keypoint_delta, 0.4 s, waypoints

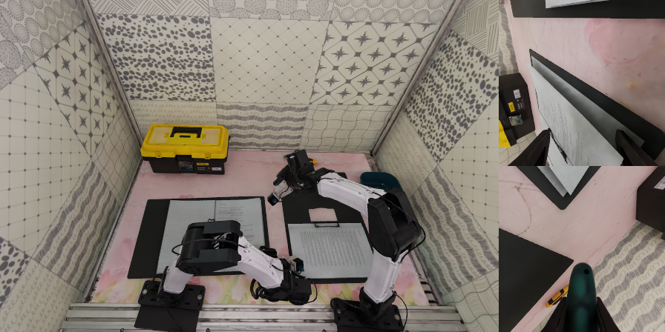R 151 765 613, -26 75 60, -69 -59 43, 26. L 75 861 343, -8 64 77, 11 77 -63, 65. Camera 902, 2 75 67, 100 -3 0

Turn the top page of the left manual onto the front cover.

R500500500482485512518516489 L497484502503504497500498503
